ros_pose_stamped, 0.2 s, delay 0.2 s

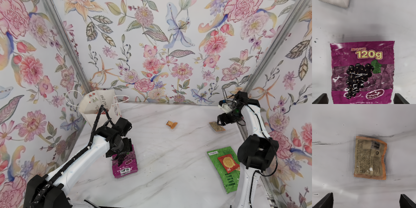R 510 -384 114, 27 11 -96, 36 -93 -1, 80. L 279 222 134, 23 7 -97, 31 -95 1, 80. Camera -44 23 834, 69 3 -72, 5 -100 0
right_pose: {position: {x: 0.5101, y: -0.3835, z: 0.1139}, orientation: {x: -0.973, y: -0.180, z: -0.143, w: 0.033}}
right_gripper: {position: 0.0800}
left_pose: {position: {x: 0.2789, y: 0.2216, z: 0.1337}, orientation: {x: -0.980, y: -0.155, z: -0.121, w: 0.016}}
left_gripper: {position: 0.0799}

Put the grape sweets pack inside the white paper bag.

right_gripper: {position: 0.0807}
left_pose: {position: {x: 0.2603, y: 0.2190, z: 0.1151}, orientation: {x: -0.980, y: -0.168, z: -0.106, w: 0.020}}
left_gripper: {position: 0.0805}
